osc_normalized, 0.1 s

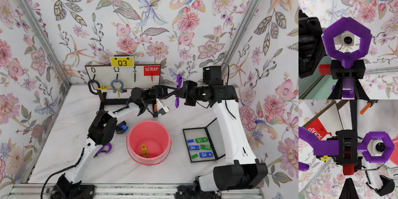R 343 -179 358, 50 66 -56, -80 9 -60, 0. L 397 -187 322, -15 -91 39, 53 -41 -74, 20. Camera -130 -55 880, 64 0 -77, 0 -100 1

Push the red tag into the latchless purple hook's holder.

[0.002, 0.000, -0.001, 0.000, 0.000, 0.000, 1.00, 0.000, 0.000, 0.000, 0.000, 0.000, 0.000, 1.00]
